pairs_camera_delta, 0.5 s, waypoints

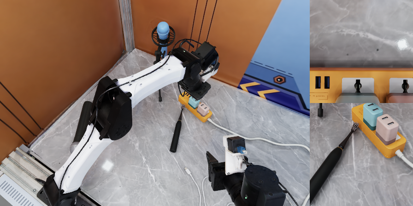R 180 147 561, -14 -46 88, 99 -12 9, 54. L 164 -39 766, 33 32 89, 64 61 -46, 39. Camera 709, 0 -59 -80

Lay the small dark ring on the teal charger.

R: position x=+0 y=+0 z=+0 rotation rx=-0.4 ry=-0.1 rz=+0.0 grip=+1 | L: position x=-1 y=+12 z=+22 rotation rx=-1.0 ry=-1.1 rz=+1.1 grip=-10
